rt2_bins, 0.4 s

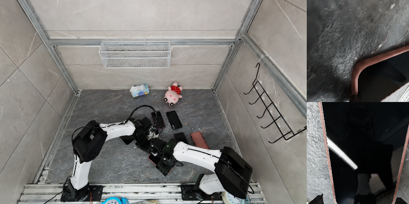R 124 -137 37, 0 1 -100, 74 -67 -1, 72. L 209 -42 19, -36 -43 -83, -53 -64 56, 1. Camera -117 -57 888, 64 -1 -77, -1 -100 0

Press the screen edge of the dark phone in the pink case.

0 128 128 128 126 128 129 56 128 128 128 128 128 128 255
